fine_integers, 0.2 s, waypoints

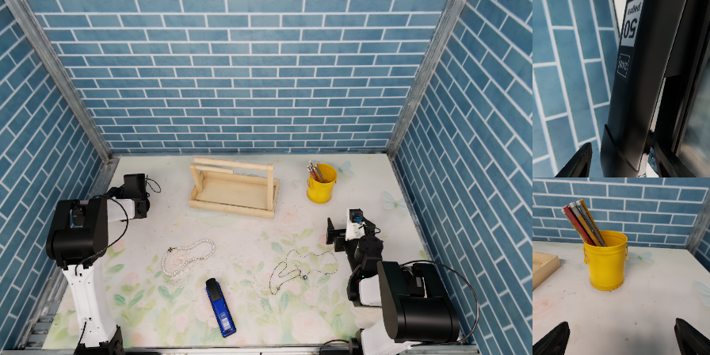R 362 -309 109, 98 5 -19, 6 -100 6, 93. L 478 473 43, 34 84 -43, -17 -39 -90, 55. Camera -123 -66 884, 65 -1 -76, -1 -100 0
36213,-30870,10906,24139,1335,19941,9260,47776,47260,4276,-19811,4004,-2370,5467

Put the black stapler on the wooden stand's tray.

36215,-30870,10911,24138,1334,19943,9260,47995,47785,4190,-19790,3942,-2431,5398
